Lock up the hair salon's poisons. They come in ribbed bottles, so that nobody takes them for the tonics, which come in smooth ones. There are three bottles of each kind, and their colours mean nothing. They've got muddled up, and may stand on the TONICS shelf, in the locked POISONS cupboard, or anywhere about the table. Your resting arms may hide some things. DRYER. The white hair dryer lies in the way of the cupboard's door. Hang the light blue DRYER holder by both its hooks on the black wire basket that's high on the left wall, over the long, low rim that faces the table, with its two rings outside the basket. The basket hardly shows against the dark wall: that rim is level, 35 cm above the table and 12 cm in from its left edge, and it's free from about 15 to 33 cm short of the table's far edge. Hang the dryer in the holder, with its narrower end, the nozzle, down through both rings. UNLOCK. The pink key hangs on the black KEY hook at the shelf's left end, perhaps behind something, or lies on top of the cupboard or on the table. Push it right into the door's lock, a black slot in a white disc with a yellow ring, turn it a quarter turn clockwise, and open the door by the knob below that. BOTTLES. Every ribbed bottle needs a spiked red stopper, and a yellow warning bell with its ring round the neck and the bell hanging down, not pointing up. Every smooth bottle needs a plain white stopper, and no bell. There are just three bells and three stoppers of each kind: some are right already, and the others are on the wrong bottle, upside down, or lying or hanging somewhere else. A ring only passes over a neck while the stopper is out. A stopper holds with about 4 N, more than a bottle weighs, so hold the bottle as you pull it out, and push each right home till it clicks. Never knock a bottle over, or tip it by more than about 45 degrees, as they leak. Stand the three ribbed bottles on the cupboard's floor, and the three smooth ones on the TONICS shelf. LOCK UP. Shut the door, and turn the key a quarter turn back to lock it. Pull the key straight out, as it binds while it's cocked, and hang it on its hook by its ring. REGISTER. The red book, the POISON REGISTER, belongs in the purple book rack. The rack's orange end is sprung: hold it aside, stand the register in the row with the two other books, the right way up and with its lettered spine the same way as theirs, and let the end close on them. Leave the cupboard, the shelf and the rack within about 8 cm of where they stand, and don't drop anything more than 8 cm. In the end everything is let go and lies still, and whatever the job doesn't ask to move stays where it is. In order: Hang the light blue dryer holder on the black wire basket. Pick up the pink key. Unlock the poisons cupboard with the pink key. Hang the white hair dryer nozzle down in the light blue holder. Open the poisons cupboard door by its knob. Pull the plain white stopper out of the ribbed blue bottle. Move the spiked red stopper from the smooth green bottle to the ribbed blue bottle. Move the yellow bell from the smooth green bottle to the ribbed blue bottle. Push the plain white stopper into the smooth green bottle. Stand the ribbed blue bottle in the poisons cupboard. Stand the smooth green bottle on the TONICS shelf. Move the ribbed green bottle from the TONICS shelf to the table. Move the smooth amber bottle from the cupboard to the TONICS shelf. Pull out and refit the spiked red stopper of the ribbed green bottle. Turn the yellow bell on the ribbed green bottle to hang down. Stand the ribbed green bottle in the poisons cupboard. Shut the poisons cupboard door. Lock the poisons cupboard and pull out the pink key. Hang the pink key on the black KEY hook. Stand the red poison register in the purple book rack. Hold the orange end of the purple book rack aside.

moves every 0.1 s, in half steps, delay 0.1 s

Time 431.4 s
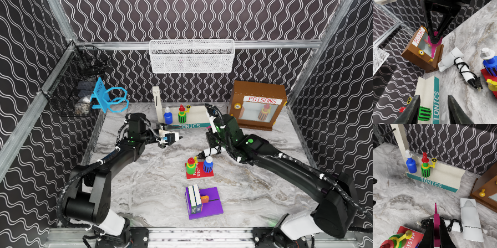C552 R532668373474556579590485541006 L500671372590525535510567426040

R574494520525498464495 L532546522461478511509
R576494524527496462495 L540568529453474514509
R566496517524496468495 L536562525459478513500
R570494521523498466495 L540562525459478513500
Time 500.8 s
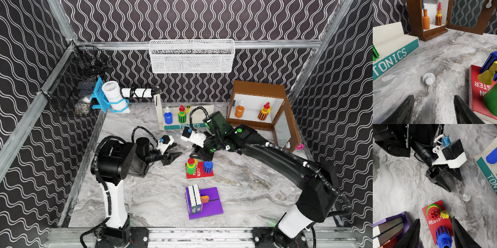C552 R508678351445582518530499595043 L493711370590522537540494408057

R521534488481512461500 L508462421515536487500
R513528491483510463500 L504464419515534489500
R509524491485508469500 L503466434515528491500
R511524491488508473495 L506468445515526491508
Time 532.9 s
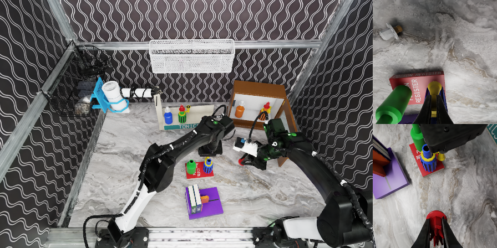C552 R561689346448584515530501595016 L528703361498599515600501501008

L500504500498500500520
L500504500498498500515
L500504500
L500486506
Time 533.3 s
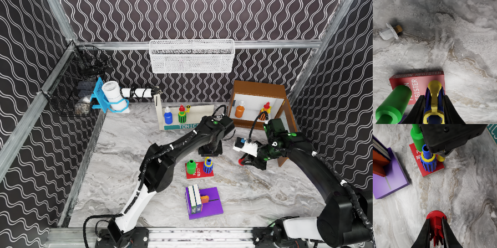C552 R561689346448584515530501595016 L528703361498599515600501501026

L499468512
L503450536504502496500
L496458552506506498500
L490492547500506504500
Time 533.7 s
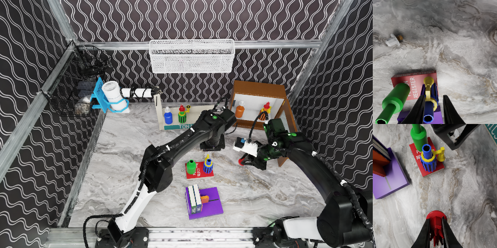C552 R561689346448584515530501595016 L531690366507597523600493499026

L483518560505514508500
L485528567510520505500
L490526573522528500500
L497520585532530493500
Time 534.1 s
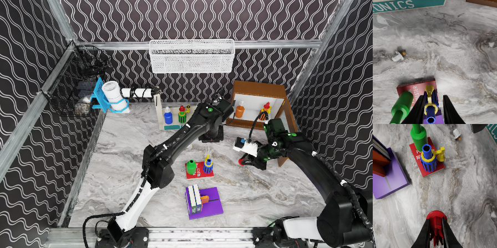C552 R561689346448584515530501595016 L529690373509596526599493492026

L497504583541532485500
L505474590550534476500
L505466582556536469500
L506470576558536467500
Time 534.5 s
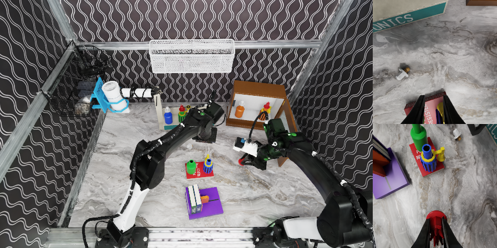C552 R561689346448584515530501595016 L525694380517591537597492476026

L499490558554538470500
L496498552554538470500
R472494504496508494490 L493498543552536470505
R444486508493516487490 L493492537552534470505
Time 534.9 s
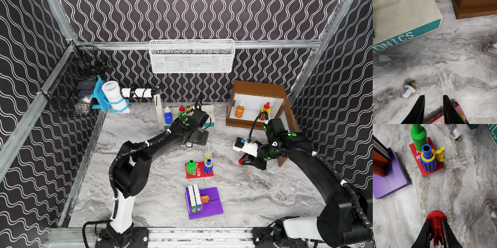C552 R560689345449585515530501595016 L518700381532582548591489459028

R429480514493522483490 L497482532548532472500
R430474526494532480490 L494480527548530472500
R434474531492540477490 L490484521548530472500
R440476529492542477490 L485488515544530474500
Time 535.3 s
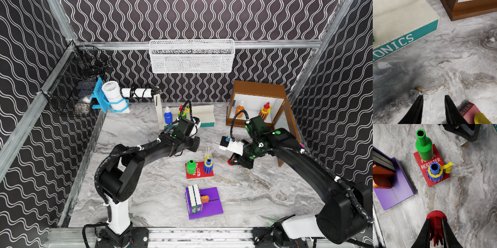C552 R545686346457589513535503594016 L513705380545571554584488447031

R440478525492542477490 L483490515544530474500
R441480521490544475490 L481486514546530474500
R445480518490542475490 L483484509544530476500
R459496517492536479490 L481482508546532476500
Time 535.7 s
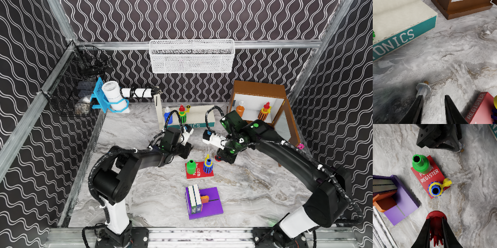C552 R531683349469594514548503588016 L505711378556561556576488437031

R479510510495532482490 L483478509546532476500
R491518507495526484490 L483484507544530478500
R495512508499518488490 L493490509535526483500
R497502512502512494490 L496500504529524486500
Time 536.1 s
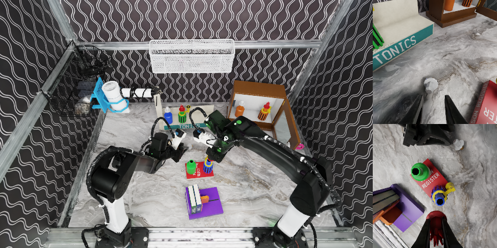C552 R527686349478597513558503582016 L500711378568545558568493427031

R503494512504508496490 L496502502525522488500
R503490512504506498490 L490506501521520488500
R503492512504506498490 L488508501519516490500
R501494510504504498490 L490508499517516491500
